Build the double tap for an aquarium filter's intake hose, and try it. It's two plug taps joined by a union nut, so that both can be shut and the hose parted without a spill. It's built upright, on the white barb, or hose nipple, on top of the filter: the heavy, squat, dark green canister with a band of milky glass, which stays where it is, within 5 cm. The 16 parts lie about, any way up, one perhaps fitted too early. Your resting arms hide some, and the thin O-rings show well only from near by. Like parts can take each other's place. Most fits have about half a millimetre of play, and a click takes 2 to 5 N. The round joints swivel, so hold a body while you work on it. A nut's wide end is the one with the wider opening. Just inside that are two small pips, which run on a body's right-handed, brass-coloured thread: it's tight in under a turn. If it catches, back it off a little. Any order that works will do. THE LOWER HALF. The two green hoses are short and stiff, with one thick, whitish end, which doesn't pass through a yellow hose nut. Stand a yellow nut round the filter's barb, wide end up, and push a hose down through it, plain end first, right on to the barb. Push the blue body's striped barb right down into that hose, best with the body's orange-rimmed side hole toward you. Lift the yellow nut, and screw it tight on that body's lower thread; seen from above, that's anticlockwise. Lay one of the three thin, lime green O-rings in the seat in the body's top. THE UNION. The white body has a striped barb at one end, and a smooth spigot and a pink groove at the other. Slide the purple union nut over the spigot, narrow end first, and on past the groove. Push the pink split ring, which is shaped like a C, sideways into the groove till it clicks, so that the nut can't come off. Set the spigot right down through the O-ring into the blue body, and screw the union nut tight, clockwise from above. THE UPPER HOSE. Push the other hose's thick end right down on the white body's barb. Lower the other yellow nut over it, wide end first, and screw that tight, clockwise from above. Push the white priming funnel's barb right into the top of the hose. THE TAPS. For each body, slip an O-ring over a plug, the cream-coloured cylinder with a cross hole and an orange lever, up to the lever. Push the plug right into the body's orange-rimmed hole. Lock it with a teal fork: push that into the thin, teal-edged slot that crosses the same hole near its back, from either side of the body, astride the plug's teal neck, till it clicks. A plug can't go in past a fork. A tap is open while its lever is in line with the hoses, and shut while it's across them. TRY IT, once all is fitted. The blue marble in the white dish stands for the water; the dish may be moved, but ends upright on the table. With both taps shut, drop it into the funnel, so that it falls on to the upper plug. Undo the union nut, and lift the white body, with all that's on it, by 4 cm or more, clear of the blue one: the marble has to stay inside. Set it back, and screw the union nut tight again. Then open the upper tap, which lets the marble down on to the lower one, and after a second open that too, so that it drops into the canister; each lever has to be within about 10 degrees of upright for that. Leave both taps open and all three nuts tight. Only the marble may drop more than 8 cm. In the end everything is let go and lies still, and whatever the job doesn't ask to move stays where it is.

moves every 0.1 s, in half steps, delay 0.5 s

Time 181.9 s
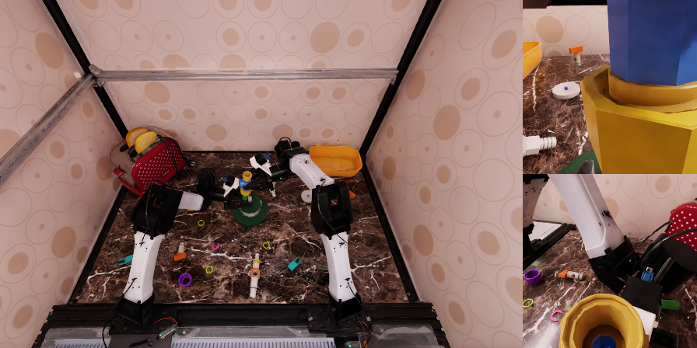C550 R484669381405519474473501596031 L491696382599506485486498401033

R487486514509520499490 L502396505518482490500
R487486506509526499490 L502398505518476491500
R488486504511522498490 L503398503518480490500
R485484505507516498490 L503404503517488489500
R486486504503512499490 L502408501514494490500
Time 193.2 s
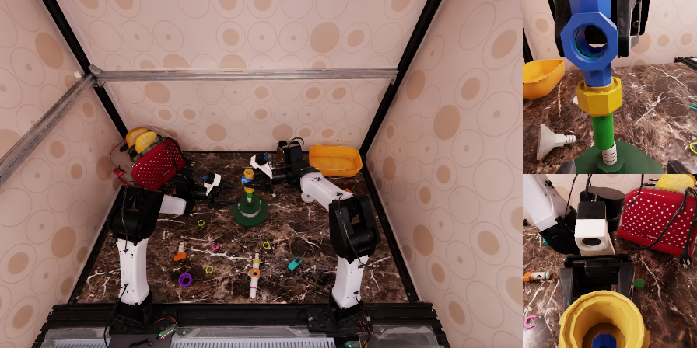C550 R486666382404527505505499600031 L477684380600501496496505400058

R500512500
R500512500
R501512498
R501512498
R502512501
R502510501
R502510501
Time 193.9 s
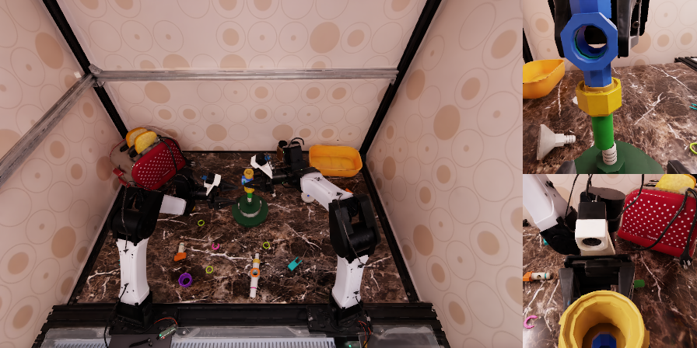C550 R486667382404527504504499600031 L477684380600501496496505400058

R500510500
R500510500
R502508501
R502508501
R502508501
R500508500
R500508500
R500508500
R502508501
R496510501
R487512500494502500490
R494512500
R501512503
R503512499
R504512495
R498512493
R495510490
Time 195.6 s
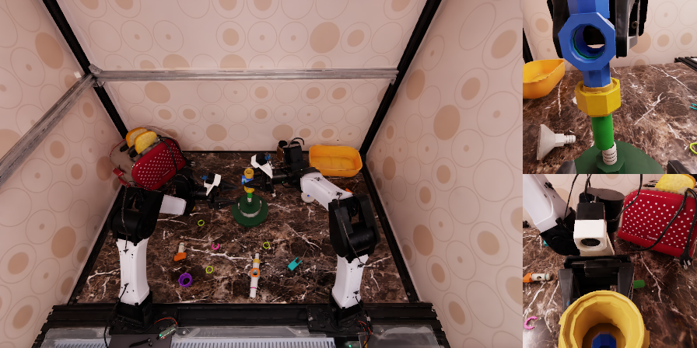C550 R486667383404526504505500600031 L477684380600501496496505400058

R493512489
R491514488
R489512490
R486512491
R492512493
